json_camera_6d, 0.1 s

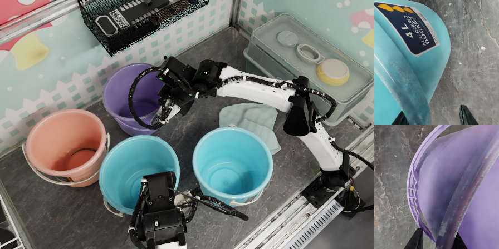R -71 -62 976, -49 22 84, -74 -62 -27, 24. L -82 228 796, -21 17 96, 45 89 -6, 41. Camera 962, 0 -52 -86
{"right": {"position": [-0.071, -0.062, 0.976], "rotation": [-0.464, 0.753, -0.467, -0.737, -0.620, -0.268], "gripper": 0.024}, "left": {"position": [-0.082, 0.228, 0.796], "rotation": [0.867, -0.423, 0.265, 0.451, 0.891, -0.055], "gripper": 0.041}}

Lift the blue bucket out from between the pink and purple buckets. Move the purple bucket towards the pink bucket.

{"right": {"position": [-0.070, -0.064, 0.973], "rotation": [-0.463, 0.758, -0.460, -0.738, -0.617, -0.274], "gripper": 0.028}, "left": {"position": [-0.083, 0.223, 0.791], "rotation": [0.863, -0.431, 0.263, 0.454, 0.890, -0.031], "gripper": 0.042}}
